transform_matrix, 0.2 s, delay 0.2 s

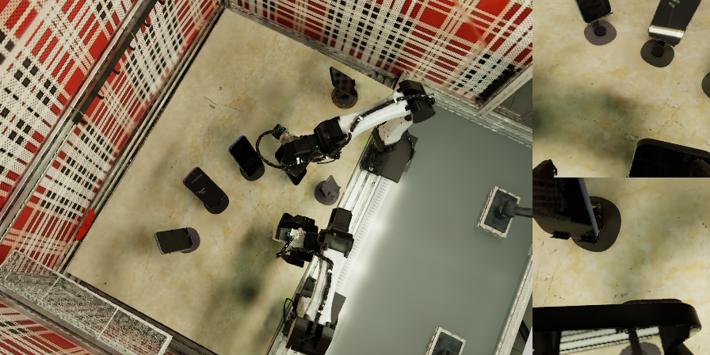R 252 -83 146, 40 14 -91, -14 -97 -21, 71. L 154 158 204, 74 16 -66, 25 -97 4, 93. Camera 125 331 1563, 11 -22 -97, -89 -46 0
right matrix: 0.907 -0.138 0.398 0.252 -0.210 -0.967 0.142 -0.083 0.366 -0.212 -0.906 0.146; gripper: 0.071
left matrix: 0.629 0.250 0.736 0.154 0.192 -0.968 0.164 0.158 0.753 0.038 -0.656 0.204; gripper: 0.093

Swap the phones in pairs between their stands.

right gripper: 0.030
left matrix: 0.711 0.170 0.683 0.119 0.125 -0.985 0.116 0.133 0.693 0.003 -0.721 0.173
